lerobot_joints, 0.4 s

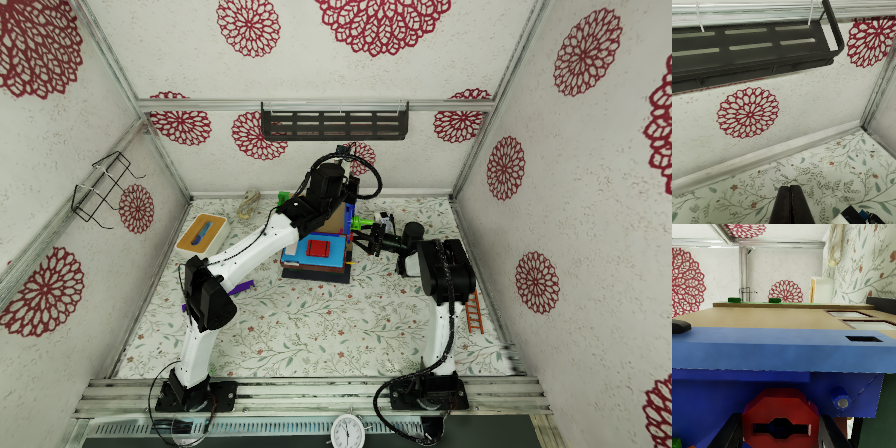R joints 2 122 54 70 -71 94, 427 -129 154, 28 96 2, 0 2 -100, 42. L joints -45 123 124 -15 -20 -7, 483 -106 355, 89 -40 -22, -41 -91 2, 0. Camera -130 -64 879, 64 0 -77, -1 -100 0
{"right_j1.pos": 1.7, "right_j2.pos": 122.4, "right_j3.pos": 54.3, "right_j4.pos": 69.6, "right_j5.pos": -71.3, "right_j6.pos": 93.5, "right_grip.pos": 45, "left_j1.pos": -45.3, "left_j2.pos": 123.3, "left_j3.pos": 123.7, "left_j4.pos": -15.3, "left_j5.pos": -20.3, "left_j6.pos": -7.3, "left_grip.pos": 0}

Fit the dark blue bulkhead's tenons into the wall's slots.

{"right_j1.pos": 1.7, "right_j2.pos": 122.4, "right_j3.pos": 54.3, "right_j4.pos": 69.6, "right_j5.pos": -71.3, "right_j6.pos": 93.5, "right_grip.pos": 0, "left_j1.pos": -42.7, "left_j2.pos": 124.5, "left_j3.pos": 126.6, "left_j4.pos": -23.9, "left_j5.pos": -9.1, "left_j6.pos": -4.6, "left_grip.pos": 0}
